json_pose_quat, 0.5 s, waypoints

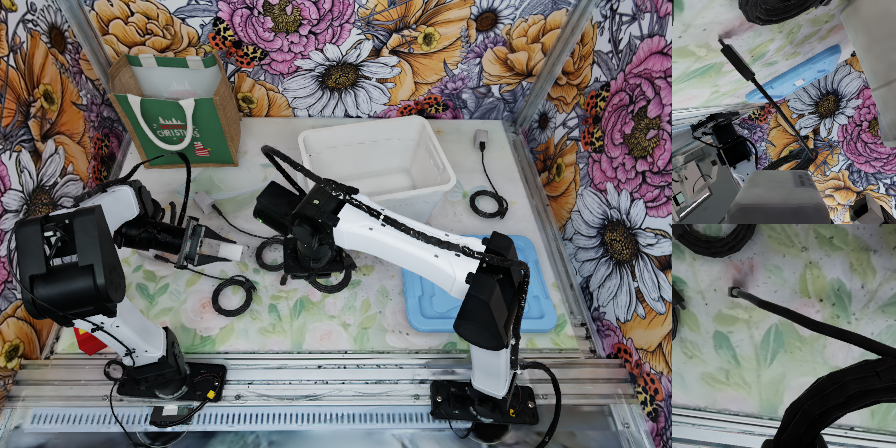R 184 47 156, 12 10 -99, 17 -98 -8, 15. L 229 221 133, 8 -91 -41, 88 -14 46, 34. Camera -162 -7 844, 55 2 -83, 6 -100 2
{"right": {"position": [0.184, 0.047, 0.156], "rotation": [0.045, -0.993, -0.083, -0.065], "gripper": 0.015}, "left": {"position": [0.229, 0.221, 0.133], "rotation": [0.481, 0.711, 0.448, -0.250], "gripper": 0.034}}

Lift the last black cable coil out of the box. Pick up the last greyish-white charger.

{"right": {"position": [0.175, 0.017, 0.096], "rotation": [0.023, -0.994, -0.086, -0.063], "gripper": 0.000}, "left": {"position": [0.228, 0.220, 0.134], "rotation": [0.482, 0.710, 0.448, -0.251], "gripper": 0.000}}
